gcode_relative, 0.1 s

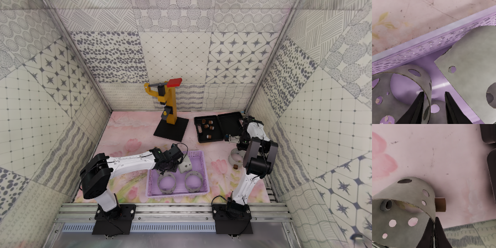R 344 -415 73, -2 0 -100, 95 -32 -2, 2. L 231 20 73, 33 -13 -94, -30 -95 2, 32. Camera -118 -60 895, 63 -1 -78, 0 -100 1

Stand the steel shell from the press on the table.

T1 G91 G1 X-0.9 Y0.0 Z0.0 A0.0 B0.0 C0.0 S0.0
T2 G91 G1 X-0.3 Y-0.3 Z0.3 A0.0 B0.0 C0.0 S32.1
